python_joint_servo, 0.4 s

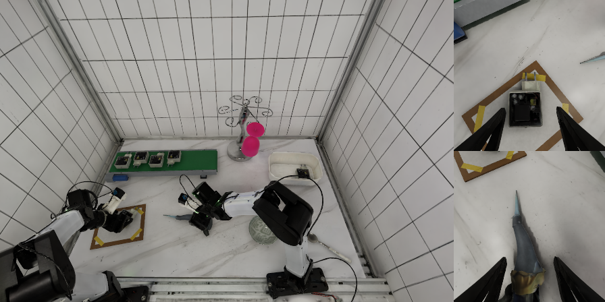R joints 48 107 57 -5 -10 -14, 270 44 33, 25 54 -80, 91 -41 0, 71. L joints 23 80 38 -29 26 47, 281 338 54, 44 -29 -85, -51 -86 3, 78. Camera -135 -68 860, 67 -4 -74, -9 -100 -2
right.servo_j([0.839, 1.873, 0.993, -0.080, -0.175, -0.237])
right.gripper.move(0.071)
left.servo_j([0.394, 1.397, 0.670, -0.500, 0.447, 0.824])
left.gripper.move(0.078)

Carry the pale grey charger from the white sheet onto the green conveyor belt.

right.servo_j([0.832, 1.880, 0.995, -0.084, -0.184, -0.241])
right.gripper.move(0.072)
left.servo_j([0.386, 1.410, 0.689, -0.498, 0.421, 0.818])
